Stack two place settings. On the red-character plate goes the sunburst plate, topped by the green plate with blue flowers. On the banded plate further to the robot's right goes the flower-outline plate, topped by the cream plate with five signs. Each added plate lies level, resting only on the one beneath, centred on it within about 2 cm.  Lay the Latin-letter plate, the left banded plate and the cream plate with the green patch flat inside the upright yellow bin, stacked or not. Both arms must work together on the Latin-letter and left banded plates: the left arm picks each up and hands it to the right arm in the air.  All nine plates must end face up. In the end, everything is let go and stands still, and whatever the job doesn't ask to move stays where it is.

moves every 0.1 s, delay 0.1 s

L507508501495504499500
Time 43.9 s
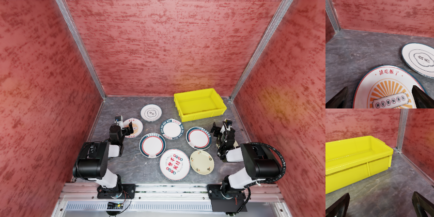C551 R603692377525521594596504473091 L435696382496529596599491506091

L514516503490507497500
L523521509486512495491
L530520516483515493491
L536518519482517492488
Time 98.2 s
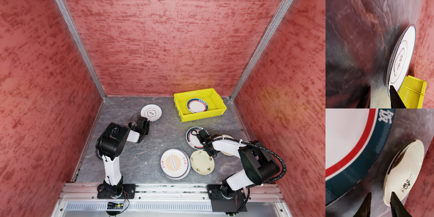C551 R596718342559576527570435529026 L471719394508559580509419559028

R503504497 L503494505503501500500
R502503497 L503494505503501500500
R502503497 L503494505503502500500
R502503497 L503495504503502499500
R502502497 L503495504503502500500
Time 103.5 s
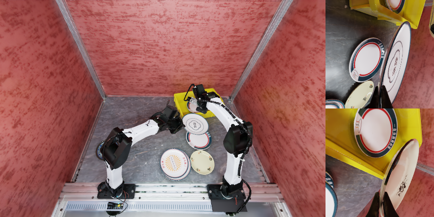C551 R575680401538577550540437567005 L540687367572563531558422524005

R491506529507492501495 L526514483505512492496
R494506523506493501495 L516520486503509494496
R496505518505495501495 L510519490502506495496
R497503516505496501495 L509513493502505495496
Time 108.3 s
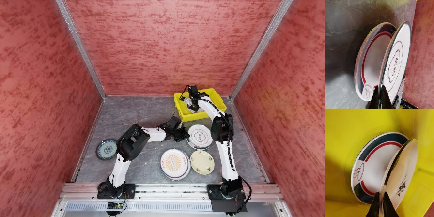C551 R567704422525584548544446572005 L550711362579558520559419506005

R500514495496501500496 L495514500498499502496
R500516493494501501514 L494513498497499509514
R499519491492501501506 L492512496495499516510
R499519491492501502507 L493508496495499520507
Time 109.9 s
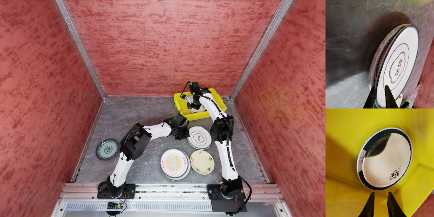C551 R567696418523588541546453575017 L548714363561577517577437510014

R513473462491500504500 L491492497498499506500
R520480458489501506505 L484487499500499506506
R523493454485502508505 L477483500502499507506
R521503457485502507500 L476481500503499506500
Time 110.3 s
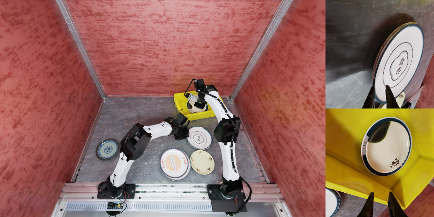C551 R572688410520591536550459576021 L546714362557581516580442511018

R520511459484502508500 L466483502506498509500
R517517458483502509500 L456489505508497512500
R513516462485501509500 L453498504507497514500
R513515461485502509500 L448505501506497517500
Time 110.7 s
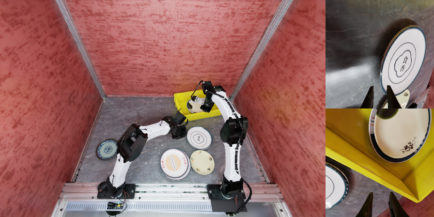C551 R581691401516596524556472578022 L539711363551584521584447508020

R511513459485502510500 L446507499506498518500
R510513458485502510500 L444506496506498519500
R509512455485503511500 L442503496506498519500
R508512453485503511500 L441502496505499519500
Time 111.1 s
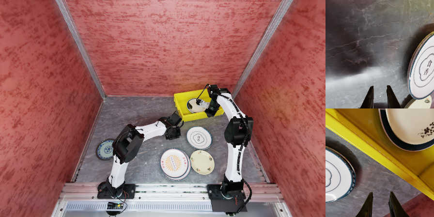C551 R587696393509599512562485577022 L526714363536589526592461507020

R506511453485503512500 L442503494505499519500
R504510454485504512500 L440503492504500520500
R503509453485504513500 L439504490503500521500
R501509451485504513500 L441502489503500520500
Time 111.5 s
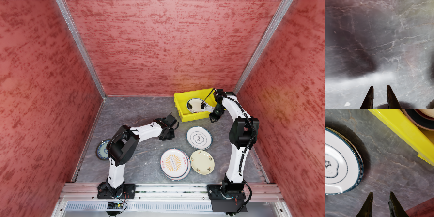C551 R591700383501600502567498574022 L512716362522593530597476505020

R499508449485504514500 L440502488502500521505
R497506449485505514500 L439501486502501521505
R495505450485505514500 L440501485501501521500
R493504449485505515505 L439500483501501522500
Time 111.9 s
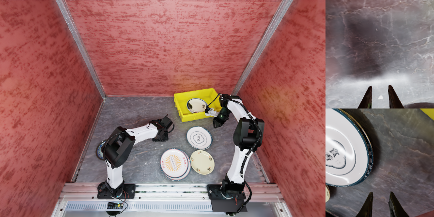C551 R595703373492599493572511568022 L498717360507594532600492503024

R492503448485506516505 L438499482500502523500
R491502449486506516500 L440499482500502522500
R489500449486506516500 L439498481499502522500
R486499449486506517500 L438497479499502523500
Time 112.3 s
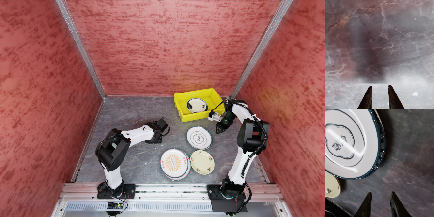C551 R596706363481597486575524561026 L485717357492594534600509500024

R485499451486506517500 L442496479498502522500
R483497450486507517500 L441495477498503523500
R482496449486508518500 L440495476497503524500
R481495452486507517500 L442495476497503523500
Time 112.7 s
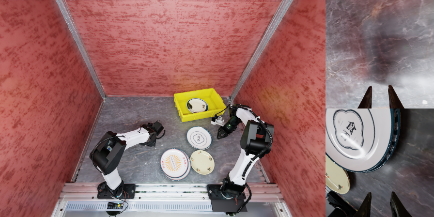C551 R596707354469593481577536553026 L472716353478591535597525496024

R480493452487508518500 L442493475496503524500
R478493452487509519500 L441492473495503525500
R478492454487509518500 L445492474495503524500
R478492458488509518500 L443491472494503525505
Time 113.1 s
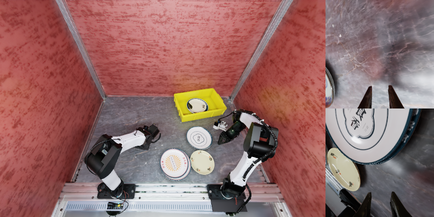C551 R594708344458588478577548543026 L459715349464587534591541492024

R478493461490509518500 L445490472494504524505
R478493463490508517500 L447490472494503523500
R479496468491507515500 L452489474494503521500
R480498474492505513500 L458490476494503520500
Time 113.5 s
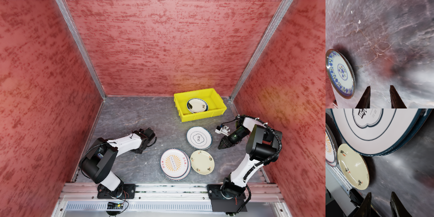C551 R593708337447582478575557534026 L448714343452581534582555486029

R481500476492504512500 L462491477494502518500
R483500478493504511500 L466492478494502516500
R484500480493504511500 L469492480495501514500
R485498481494503510500 L473493482495500512500
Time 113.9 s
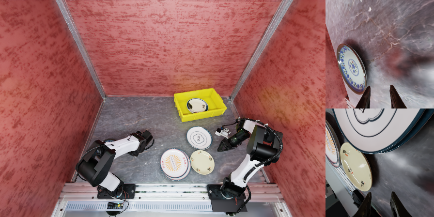C551 R591710334443579478574561529026 L442713340445576533576563482029

R484497481493502510500 L474493483495500512500
R483497480493502510500 L475493483495500512500
R481497479492502511500 L474493481495500513500
R481497479491502511500 L474492481495500513500
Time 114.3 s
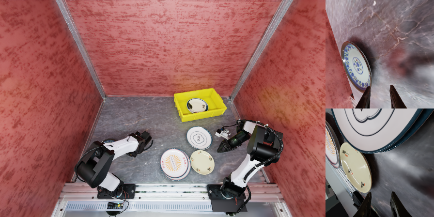C551 R591711333442579479573562528026 L440712339442574533573566480029

R482496481492502511500 L475493482496500512500
R484495482492501510500 L478493484496500510500
R484495482492501510500 L480494485496499509500
R485495482492501509500 L482495486496499509500
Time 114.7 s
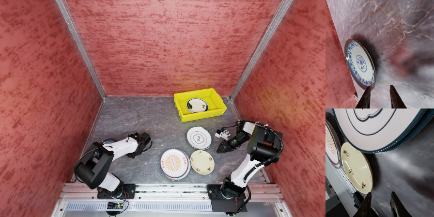C551 R590712333440578479572563528026 L438711338440573533570568479029

R485495482491501509500 L482495486497499508500
R485495482491501509500 L483495486497499508500
R486494483492501508500 L485496488497499507500
R489495486493501507500 L490496492498499505500
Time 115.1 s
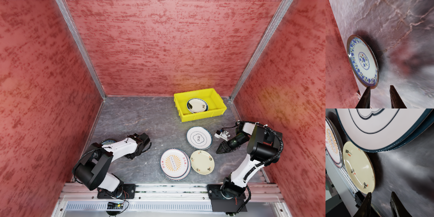C551 R588711331438575478571566526026 L435710336437571532567571478029

R493495490495501505500 L494498496499499503500
R497497495497500503500 L498499498
R499498498
hold
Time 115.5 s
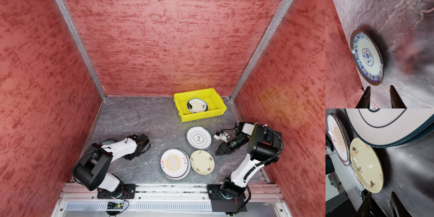C551 R586710328434571475567571523026 L433710335434568530564573477029

hold
hold
hold
hold
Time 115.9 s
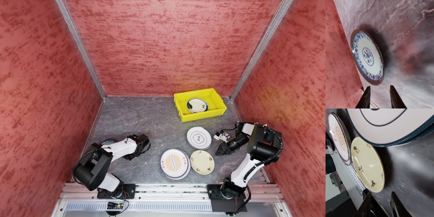C551 R586710328433570475567571522026 L433709335434568530565573477029

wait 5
R495510502502501500500 L496509506502501500500
R488519504503502500500 L492517512503501500500
R486523499502501500500 L490521509
R485522495500501500500 L491520506500501500500
R490514497500500500500 L496512504
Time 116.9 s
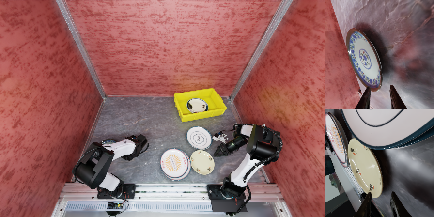C551 R584714327433570476567571522026 L430714335434568530565573479029

R494508499 L498505504499501501500
R497504500 L500502503
R496503499 L499502502
R496503499 L500501503
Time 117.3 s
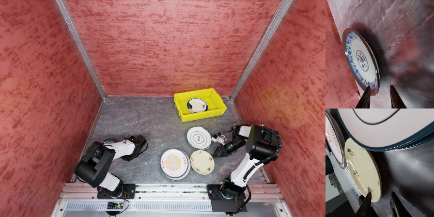C551 R583715326433570476567571523026 L429716335434569530565573478029

R496503499 L500501503
R496503499 L500501503
R496503499 L500500503
R492504500 L496500507502501500500
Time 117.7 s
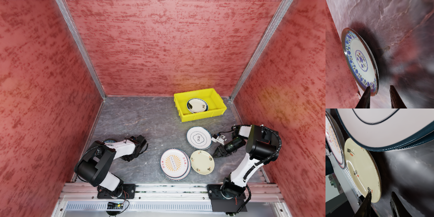C551 R582716326433570476567571522026 L429716335433569529565573477029

R488505501501502500500 L492501511503502500500
R486505499 L489502510
R487504498501502500500 L488503507
R490502499502501499500 L489503504501501500500
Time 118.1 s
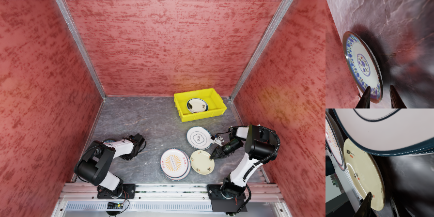C551 R579718325432569474566572520026 L426717337433568530564573477029

R492501500502500499500 L491502504
R496499501502499499490 L495501502501501499488
R499499501502499499490 L497501499500500500488
R500499502502500499477 L499500500501501500476
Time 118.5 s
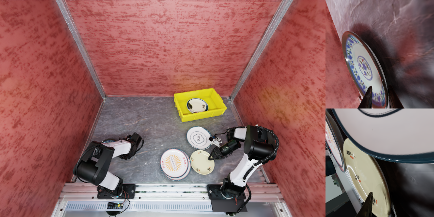C551 R576719324433569474566572520020 L424718338433568529564573477021

R500498502502500499482 L500500501501501499482
R506494496501499499494 L499497498500500500495
R513492491501497498494 L498494494498500500500
R512489492500498499494 L498486492
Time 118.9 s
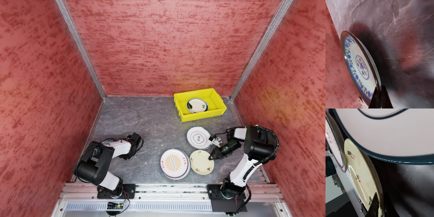C551 R576718324432569474566573520006 L423718338433568529564573476005

R509486492 L498479492497500501496
R506479493498499500494 L503466498499501500496
R505472494 L508458504500503499496
R506467498499501500494 L521465510502508499496
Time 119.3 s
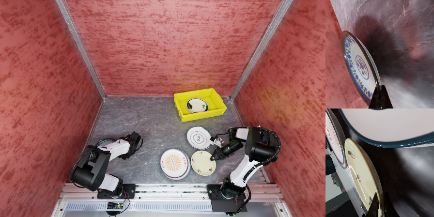C551 R578716322432569474566572521006 L423712337433568528563573475005

R506466501498503500494 L531477512501513499496
R505471500497503500494 L530490508499513500496
R504476506497505500494 L532494507499513500496
R504480511497506500494 L536495508499514500496
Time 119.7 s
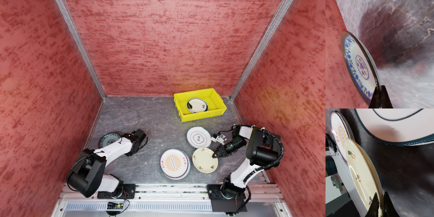C551 R579709324432570476567572520006 L432705342438568538560573468005

R504482515497507499494 L538495509500514499496
R504484522498510499494 L541495507500515499496
R504485527497512499494 L542495504500515499496
R503487528498512500494 L541495502499515499496
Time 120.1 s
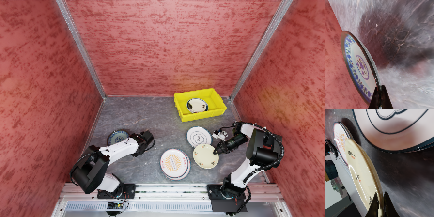C551 R581706330434572480570569517006 L445704344445568548554573458005

R502487530497512501494 L542495499499515499496
R501488530497513502494 L543496497499515500496
R501488530497513502494 L542497495499515500496
R501488531498512502494 L542497492499515500496
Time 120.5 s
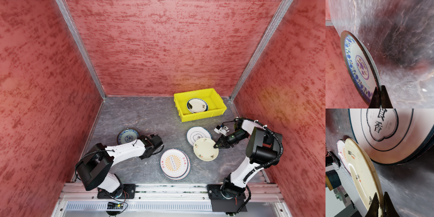C551 R583704339433573487573568509006 L460704344454568557544573448005

R500489533498512502494 L541496489499514499496
R500490533499512502494 L542496488499514499496
R500494533499511502494 L542496485499514499496
R500497533500511503494 L541497483499514499496
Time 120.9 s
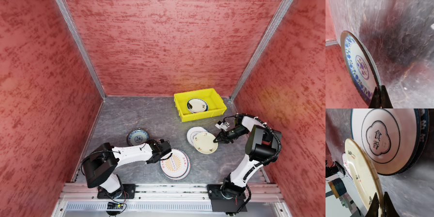C551 R584702347433574492574567499006 L474703341464568563534573440005

R500499533500511503494 L539498481499514500496
R500500529501509503494 L538498478499514500496
R500501526501508502494 L538498476499514500496
R500501524502507502494 L538497474499514499496
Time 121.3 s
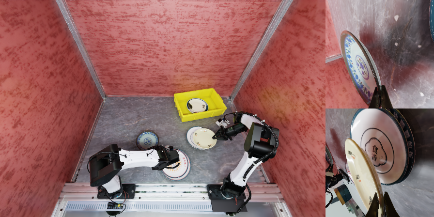C551 R584703354432573496573568491006 L488703335475569568521573435005

R499501519502505502494 L536497472499514499496
R499500516502504502494 L534498470499514500496
R499498513502503502494 L533498468499514500496
R499497512502502502494 L522499477499509500496
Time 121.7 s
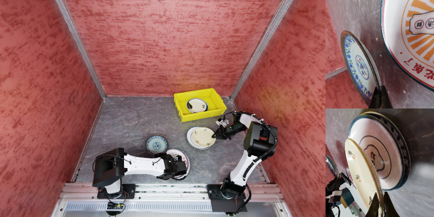C551 R585705356432573497573567486006 L500703326487569572509573432005

R499495512503502502494 L520498476499509500496
R498494512503502503494 L521498472498510500496
R498493511503502503494 L526499466498513500496
R498493511503501503494 L521499472498510499496
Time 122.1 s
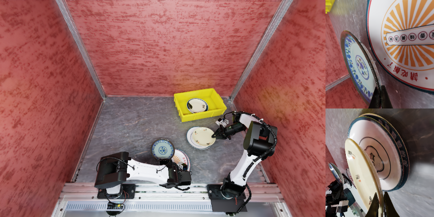C551 R585705357432573497573567485006 L508703318496569573499573431005

R498494510503501503494 L517499475499508500496
R498494509503501502494 L514499477499507500496
R498495508502501502494 L514499476499508500496
R498495508503501502494 L512499477499507499496
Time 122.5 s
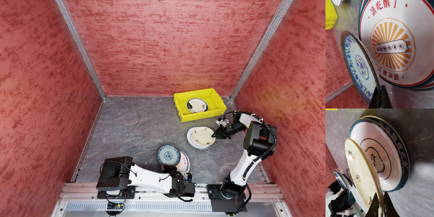C551 R585705357432573498572567485006 L514703310504569572491572431005

R498495508502501502494 L509498482499505499496
R499497505 L508499485499504500496
R500498503 L507498487499503500496
L505498488499503500496
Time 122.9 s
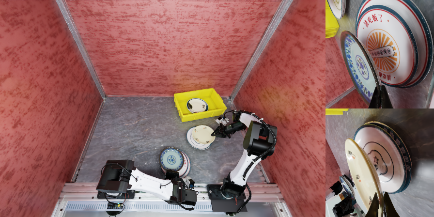C551 R584704359430572500571569485006 L517703304509569572487572432005

L504498488499503500496
L503498488499503500496
L504498488499503500496
L503499491
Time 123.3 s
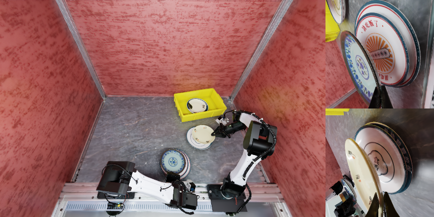C551 R584703360430572500571569485006 L519703301511569571484572433005

L502499493
L501499495
L501498496
L501498496
L500498496
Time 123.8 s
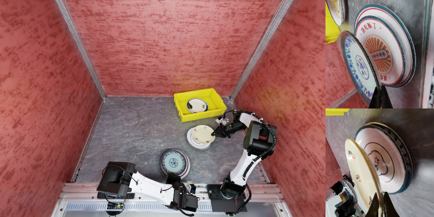C551 R584703360430572500571569485006 L519703300512569571483572433005

L500499496
L499499497
L500499499
hold
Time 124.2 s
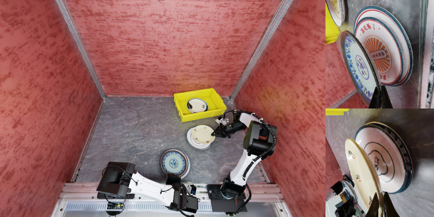C551 R584703359430571500571569485006 L519703299512570571483572432005

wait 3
R497505505504498500494 L505504502498498497496
R495510509508496501495 L509507504497497495496
R491518512510494501494 L513511509496495492496
R487524512510492502495 L515514514496493491496
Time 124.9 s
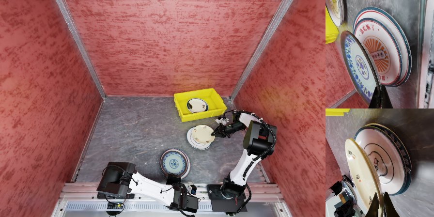C551 R584705361430572500571569488006 L520704299512571570485571431005

R488525507507494501494 L512516513498494492496
R492524502504496501495 L508518509499496495496
R496519499503498500494 L505520504500499497496
R498517499 L501522503
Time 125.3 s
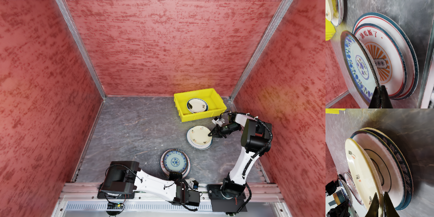C551 R581711362430571500571570494006 L523707303513571569493570429005

R497512499 L498522503
R497508499502498501495 L497520503500499500496
R497505499 L498514503
R496504498 L499510503
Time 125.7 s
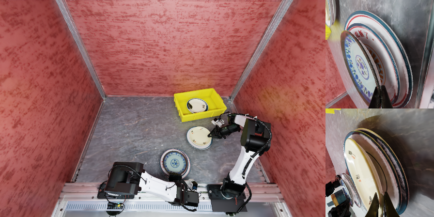C551 R581713362430571500571570495006 L523712303512571569493570429005

R496502498501499500514 L498507503
R496501497500499498509 L498506503
R497501496500499498506 L496505504499500501514
R498501495499499497500 L495504505498500502510
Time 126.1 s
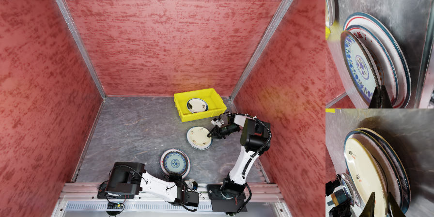C551 R580713362429571500571570495015 L523713303513571569493570429006

R501498494499499497500 L494503503497500502508
R503495494499499497500 L494502501497500502500
R506489493499499497500 L492496496497500503500
R509484493499499497500 L490489494497499503500
